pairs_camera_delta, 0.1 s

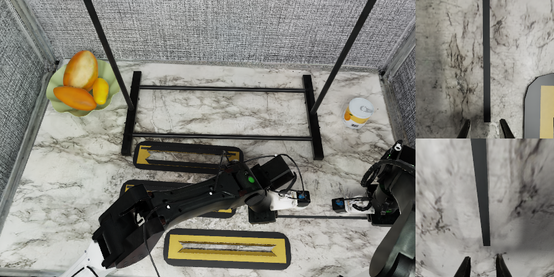R 440 202 879, 20 52 83, 9 -85 52, 24. L 164 193 883, 41 46 79, -2 87 -49, 25. Camera 893, 0 -50 -87

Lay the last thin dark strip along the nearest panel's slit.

R: position x=+0 y=+2 z=+10 rotation rx=+1.0 ry=+0.5 rz=+0.3 grip=+1 | L: position x=-4 y=+11 z=+12 rotation rx=-0.4 ry=-0.9 rz=+0.6 grip=-1
